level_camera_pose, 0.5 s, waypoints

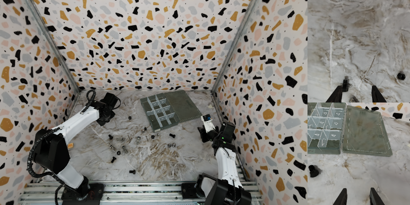R 288 733 431, -25 55 79, 93 -7 35, 32. L -290 730 491, -30 87 40, 67 -10 74, 39. Camera 883, 1 76 65, 100 -1 0
R572683358475555579593493535032 L427682373470587540567490574039

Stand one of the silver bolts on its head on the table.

R572681351464565567588498548024 L436681368483598513554498584033
